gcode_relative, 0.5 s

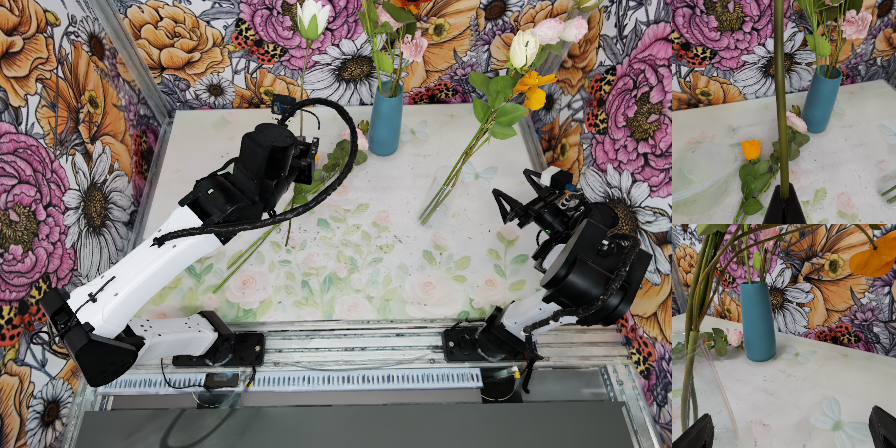R 318 -368 185, 85 53 0, 53 -85 -1, 95. L 314 94 348, 88 -27 -38, -28 -96 4, 2. Camera -160 22 888, 48 1 -88, -1 -100 -2

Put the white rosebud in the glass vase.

T1 G91 G1 X0.0 Y0.0 Z0.0 A0.0 B0.0 C0.0 S94.3
T2 G91 G1 X-21.5 Y-42.0 Z43.3 A-4.4 B-6.2 C-10.3 S0.0
